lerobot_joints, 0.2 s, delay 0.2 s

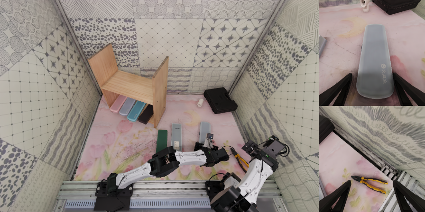R joints -51 44 36 -42 0 -1, 152 -485 152, 41 -50 -76, -77 -64 0, 92. L joints -78 153 127 -35 -48 -51, 252 -246 24, 78 -15 -60, -21 -98 -3, 89. Camera -122 63 898, 63 -1 -78, 0 -100 1
{"right_j1.pos": -50.7, "right_j2.pos": 43.8, "right_j3.pos": 36.3, "right_j4.pos": -41.9, "right_j5.pos": -0.4, "right_j6.pos": -1.0, "right_grip.pos": 100, "left_j1.pos": -77.5, "left_j2.pos": 153.3, "left_j3.pos": 127.4, "left_j4.pos": -35.1, "left_j5.pos": -48.2, "left_j6.pos": -50.7, "left_grip.pos": 97}

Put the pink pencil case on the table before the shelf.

{"right_j1.pos": -50.7, "right_j2.pos": 43.8, "right_j3.pos": 36.3, "right_j4.pos": -41.9, "right_j5.pos": -0.4, "right_j6.pos": -1.0, "right_grip.pos": 100, "left_j1.pos": -73.0, "left_j2.pos": 122.4, "left_j3.pos": 89.7, "left_j4.pos": -17.7, "left_j5.pos": -42.8, "left_j6.pos": -42.0, "left_grip.pos": 99}
